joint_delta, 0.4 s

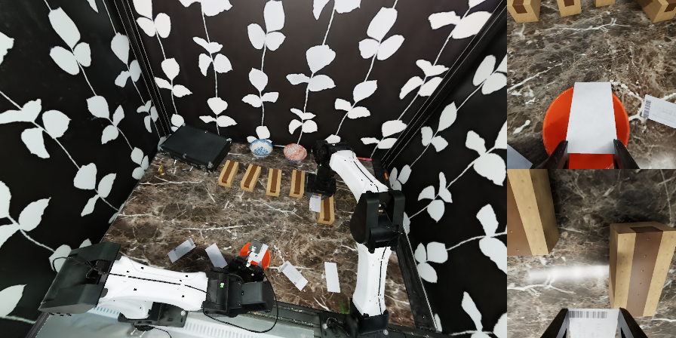R joints 13 126 113 -79 1 21, 412 -217 92, -3 -2 -100, -16 -99 2, 40. L joints -85 82 43 -24 -44 -52, 140 14 99, 71 -27 -65, -36 -93 -1, 40. Camera -61 19 797, 64 2 -77, 7 -100 3

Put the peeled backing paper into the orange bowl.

R439507485536492412488 L502492500470504484488
